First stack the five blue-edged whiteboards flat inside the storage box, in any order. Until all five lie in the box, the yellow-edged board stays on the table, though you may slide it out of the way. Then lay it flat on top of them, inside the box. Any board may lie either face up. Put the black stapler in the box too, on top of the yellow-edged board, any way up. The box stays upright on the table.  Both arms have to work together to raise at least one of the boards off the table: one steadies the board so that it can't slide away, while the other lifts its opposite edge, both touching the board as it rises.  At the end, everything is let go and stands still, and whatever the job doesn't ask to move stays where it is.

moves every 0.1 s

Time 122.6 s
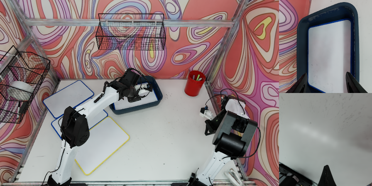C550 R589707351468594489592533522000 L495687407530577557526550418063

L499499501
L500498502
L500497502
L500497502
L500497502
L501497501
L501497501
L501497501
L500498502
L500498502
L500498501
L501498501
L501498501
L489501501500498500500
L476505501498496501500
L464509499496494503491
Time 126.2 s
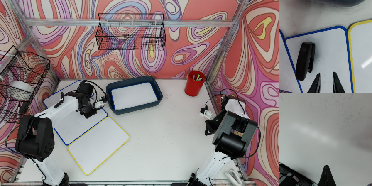C550 R589707351468594489592533522000 L426705382499594534555528422019

L469524458487493501493
L471524457487493500493
L472525455487493500500
L474525452487493500495
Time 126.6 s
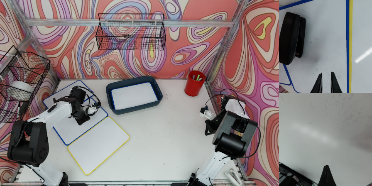C550 R589707351468594489592533522000 L417709372496596526562523425011

L475525451487493500495
L478523453487494499500
L485520463489496499500
L489518467489496499493
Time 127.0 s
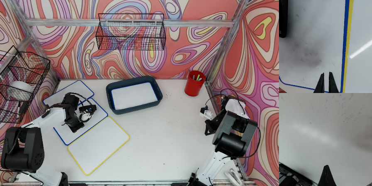C550 R589707351468594489592533522000 L410713362494598520567519428003

L492518468490497499493
L492517467490496499500
L492516468490497499500
L494514472491497499500
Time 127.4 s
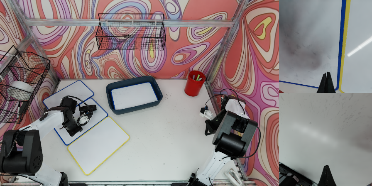C550 R589707351468594489592533522000 L407715357493598517569517429000

L495514474491497498500
L496514475491498498500
L496514475491498498500
L497514475491498499500
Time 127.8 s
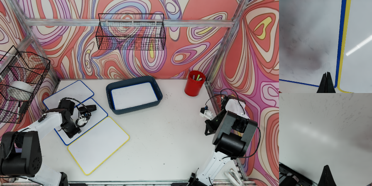C550 R589707351468594489592533522000 L406716354494599515571515431000

L497514475491498499500
L498512478492499499500
L498511480492499499500
L499511482492499499500
